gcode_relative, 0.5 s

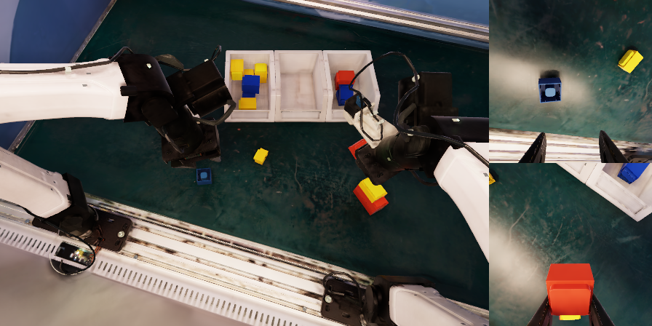R 255 -223 131, 33 18 -93, 73 -67 13, 31. L 176 86 107, 8 -21 -97, 42 -88 22, 50. Camera -87 -78 699, 42 13 -90, 28 -96 -1

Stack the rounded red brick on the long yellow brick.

T1 G91 G1 X1.0 Y-21.0 Z-12.0 A-3.9 B5.2 C-2.8 S0.0
T2 G91 G1 X-4.8 Y2.3 Z-10.0 A9.6 B-5.8 C-1.7 S50.3
